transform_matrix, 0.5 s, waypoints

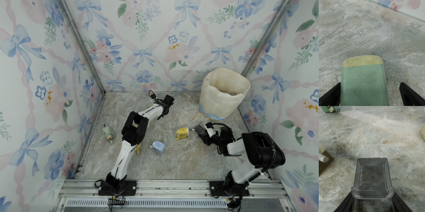R 332 -225 20, 70 48 -53, 56 -83 -2, 53. L 516 113 60, 61 36 -70, 51 -86 0, 84. Camera -123 75 882, 63 0 -78, 0 -100 0
right matrix: 0.447 0.563 0.695 0.332 0.287 -0.826 0.485 -0.225 0.847 -0.017 -0.531 0.020; gripper: 0.053
left matrix: 0.608 0.506 0.612 0.516 0.354 -0.863 0.361 0.113 0.711 -0.003 -0.703 0.060; gripper: 0.084

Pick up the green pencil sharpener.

right matrix: 0.447 0.562 0.696 0.332 0.287 -0.827 0.484 -0.226 0.847 -0.017 -0.531 0.020; gripper: 0.039
left matrix: 0.580 0.584 0.568 0.510 0.402 -0.812 0.424 0.117 0.709 -0.018 -0.705 0.062
